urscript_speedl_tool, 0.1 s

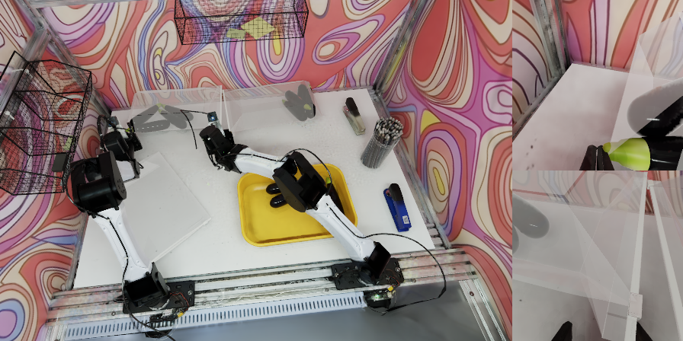R -170 823 640, -26 46 85, 96 -1 30, 43. L -520 818 646, -36 29 89, 93 1 37, 0. Camera 865, -2 86 50, 100 3 0

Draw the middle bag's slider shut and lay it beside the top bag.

speedl(in_tool([-0.003, 0.000, 0.004, 0.00, 0.00, 0.00]), a=5) # right
rq_move(131) # right
speedl(in_tool([0.002, -0.005, -0.002, 0.00, 0.00, 0.00]), a=5) # left
rq_move(255) # left
